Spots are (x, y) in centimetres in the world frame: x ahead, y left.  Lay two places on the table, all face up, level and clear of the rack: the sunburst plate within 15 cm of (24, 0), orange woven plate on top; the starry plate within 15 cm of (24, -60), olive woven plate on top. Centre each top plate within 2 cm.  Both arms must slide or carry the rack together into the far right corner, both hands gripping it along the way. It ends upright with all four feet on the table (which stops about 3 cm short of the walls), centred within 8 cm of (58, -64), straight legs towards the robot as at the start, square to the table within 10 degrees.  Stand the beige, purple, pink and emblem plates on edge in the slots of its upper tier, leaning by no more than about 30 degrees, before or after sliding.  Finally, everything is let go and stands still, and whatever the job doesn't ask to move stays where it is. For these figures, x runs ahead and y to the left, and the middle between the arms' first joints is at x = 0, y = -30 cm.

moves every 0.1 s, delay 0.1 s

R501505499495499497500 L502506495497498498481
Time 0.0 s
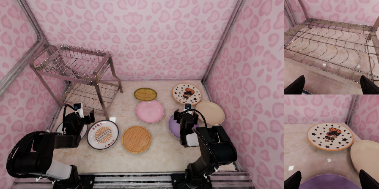C551 R573701376528529591596490474095 L407698377497533594600498504094

R502510498490498494500 L504511490493496496481
R504505500485497490500 L514514480490494493465
R506494504483496487500 L521514471488493491475
R506486507488497489500 L517511474490493492487
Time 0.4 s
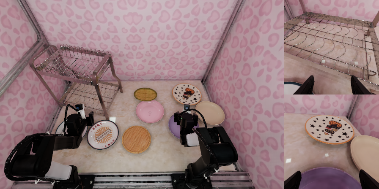C551 R574704375529539588595480478095 L413700373499540592600494504051

R506482507488496488500 L517511474490493493491
R507485505485496487500 L519512474489492493491
R509479506484496486500 L526511470489493492495
R507480505489497489500 L515508478492493494500
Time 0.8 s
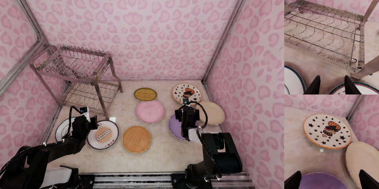C551 R576697378530545584593467484095 L423702366501547588599487506042

R507479504490497489500 L514506481492493494500
R508479503488497489500 L518504482492494493500
R510469507488497487500 L530499481493496492500
R509469507493497490500 L522493489496496493500
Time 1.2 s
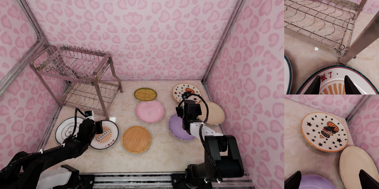C551 R577691381532550580590457491095 L432704359505555583598481507042

R509468505493497489500 L521492492496495493500
R510470503491498489500 L524492492494495493500
R511463507491498488500 L534491490494497492500
R510466506494499490500 L527493493495497493500
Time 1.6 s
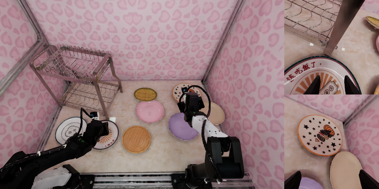C551 R579681385533552579586449498095 L443702355511558580596474506042

R511469506494499490500 L524497492493496494500
R511472507492500489500 L527498492491496494500
R512464511493500489500 L535495493491497493500
R511468510495500491500 L528495495493498494500
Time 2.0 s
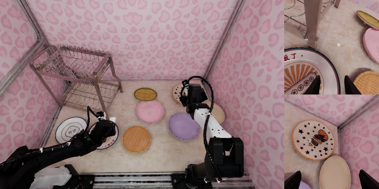C551 R581670389536552578581442502095 L455701352516564575594468507042

R511473506495500491500 L527497494493497495500
R511478505493500491500 L529498493491498495500
R510476507493500491500 L539497493490499494500
R509478506495501493500 L530496495492498495500
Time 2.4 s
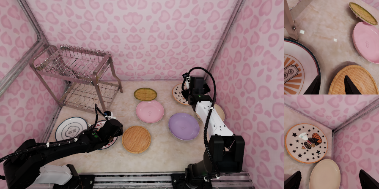C551 R582661393538552577577436505095 L466700350521568570592463509042

R508484502496501494500 L530498495491498495500
R508490500496501495500 L532499493490499495500
R508492500496501495500 L540499493489500495500
R507492501497502496500 L531498494491500496500
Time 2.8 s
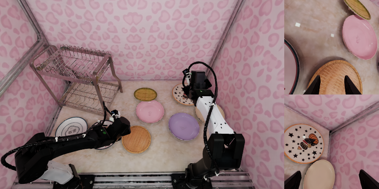C551 R583657394539553576574433508095 L478699349525573564590458512042

R506492500498502497500 L531499494490499496500
R506493500499502497500 L532500493489499496500
R505494500500502498500 L541500492488500495500
R505494500 L531501493490500496500
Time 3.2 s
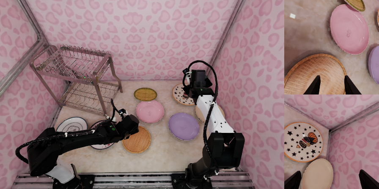C551 R584656394540553575573432509095 L491698348530577557588454515042

R505494501 L530502493490499496500
R504495501 L531503493489499496500
R503496501 L540502493488500495500
R502498500 L531502493490500496500
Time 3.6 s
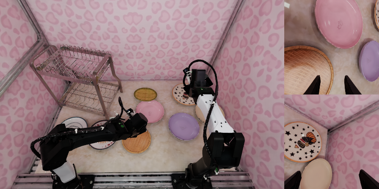C551 R585655394541552574573432508095 L502699347535580549585451519042

L531503492489500496500
L533505492488499496500
L541506492487500495500
L531506492489500497500
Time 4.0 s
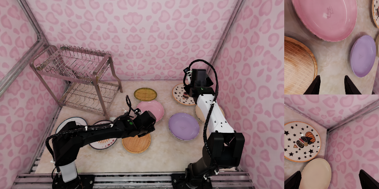C551 R585655394542552574572431507095 L515699345541581542582447524042

L530508493490500497500
L532509496490500497500
L538510498490500496500
L530511497491500497500
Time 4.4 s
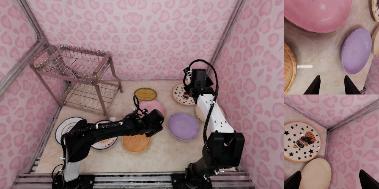C551 R585655394542552574572431507095 L526700345546582534579445528042

L523512496492500498500
L518511497492500499500
L518510499493500499500
L516510499494500499500
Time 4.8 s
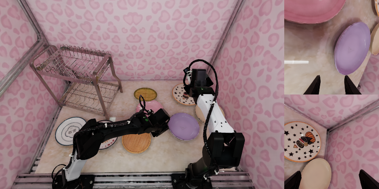C551 R585655394542552574572431507095 L534703345549582529577444531042

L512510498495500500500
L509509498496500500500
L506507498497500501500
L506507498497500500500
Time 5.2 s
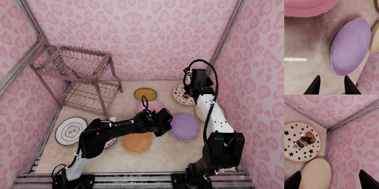C551 R585655394542552574572431507095 L537704345550582526576444533042

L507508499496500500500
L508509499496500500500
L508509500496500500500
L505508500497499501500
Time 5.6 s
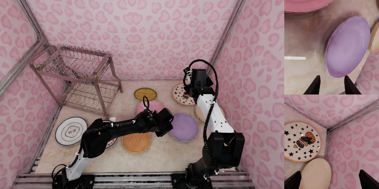C551 R585655394542552574572431507095 L539706345552582524575443534042

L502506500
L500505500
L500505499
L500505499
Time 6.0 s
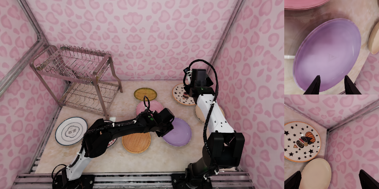C551 R585655394542552574572431507095 L540706345552582523575443535042

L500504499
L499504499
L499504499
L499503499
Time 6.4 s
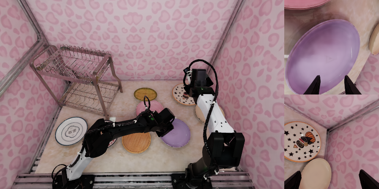C551 R585655394542552574572431507095 L540707345551583523575444536042

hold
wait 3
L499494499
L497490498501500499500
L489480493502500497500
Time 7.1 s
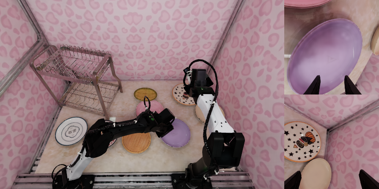C551 R585655394542552574572431507095 L539707344550584522576445536042

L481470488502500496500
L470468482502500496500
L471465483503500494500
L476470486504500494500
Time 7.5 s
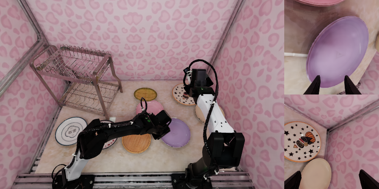C551 R585655394542552574572431507095 L531704339549585521577447536042

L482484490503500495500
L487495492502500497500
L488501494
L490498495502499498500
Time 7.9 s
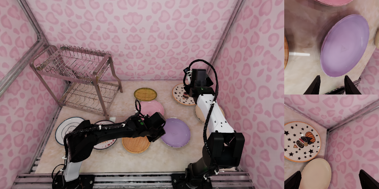C551 R585655394542552574572431507095 L526705336549585521577447536042

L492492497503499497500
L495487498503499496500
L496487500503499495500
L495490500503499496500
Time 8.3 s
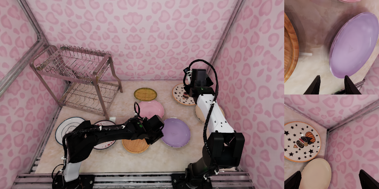C551 R585655394542552574572431507095 L524708334548585520577448536042

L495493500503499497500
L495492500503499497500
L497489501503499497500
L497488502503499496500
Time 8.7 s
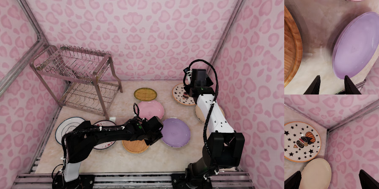C551 R585655394542552574572431507095 L523710334548586520577448536042

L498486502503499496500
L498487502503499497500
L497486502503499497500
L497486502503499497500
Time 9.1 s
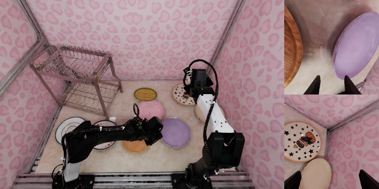C551 R585655394542552574572431507095 L523709334548585521577448536042

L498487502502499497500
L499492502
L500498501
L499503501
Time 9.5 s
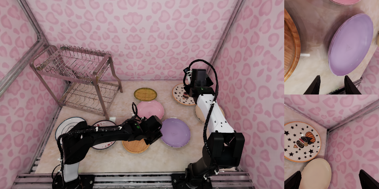C551 R585655394542552574572431507095 L523706334551583523575444535042

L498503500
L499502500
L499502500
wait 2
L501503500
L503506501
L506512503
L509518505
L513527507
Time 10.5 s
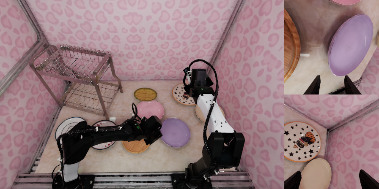C551 R585655394542552574572431507095 L523706334551583523575444535042

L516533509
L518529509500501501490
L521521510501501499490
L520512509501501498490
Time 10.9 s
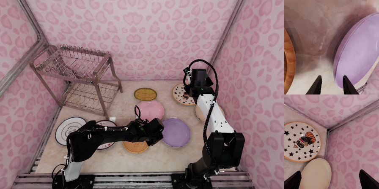C551 R585655394542552574572431507095 L526716336549584522576446536033

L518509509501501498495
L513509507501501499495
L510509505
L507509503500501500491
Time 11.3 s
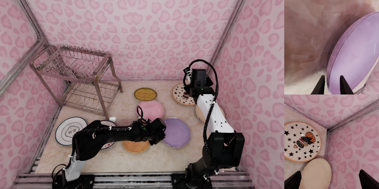C551 R585655394542552574572431507095 L529717337551583523575445536026

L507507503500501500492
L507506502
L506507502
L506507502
